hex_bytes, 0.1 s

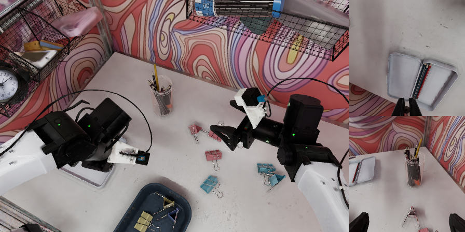R 136 507 313, -76 32 57, 61 2 79, 94. L -175 567 240, -1 94 34, -22 33 -92, 5. Camera 722, 0 85 53, 100 0 0

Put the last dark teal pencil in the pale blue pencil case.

8008008008008008000007B885582D7AB7FD843FFF
